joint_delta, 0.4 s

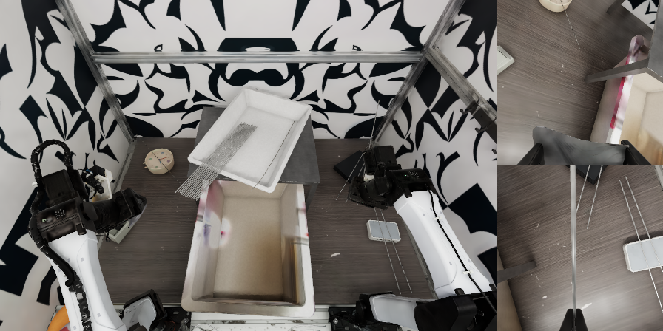R joints 7 75 77 -68 7 25, 296 -294 235, 42 -9 -90, -34 -94 -6, 2. L joints 29 60 78 -77 28 -2, 226 339 294, 60 -20 -77, 27 -86 43, 61. Camera -106 48 903, 61 -1 -79, 0 -100 1

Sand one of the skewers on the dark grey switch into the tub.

R559373463457498453498 L452437563500533407495
